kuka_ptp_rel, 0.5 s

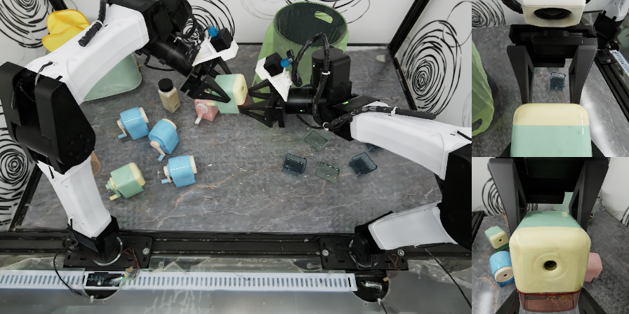R joints 24 81 47 10 -49 -16, 293 -28 214, 22 94 -27, 97 -24 -4, 54. L joints -23 108 103 -71 56 71, 306 20 241, -21 -81 -55, -97 23 3, 54. Camera -129 -1 703, 49 0 -87, 1 -100 0

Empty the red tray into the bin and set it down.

R: PTP_REL {A1 -3.62, A2 -6.43, A3 0.16, A4 -10.29, A5 -1.64, A6 -3.98}
R: GRIP(50.4)
L: PTP_REL {A1 -0.08, A2 -0.07, A3 -0.21, A4 0.42, A5 -0.02, A6 -0.06}
L: GRIP(40.3)
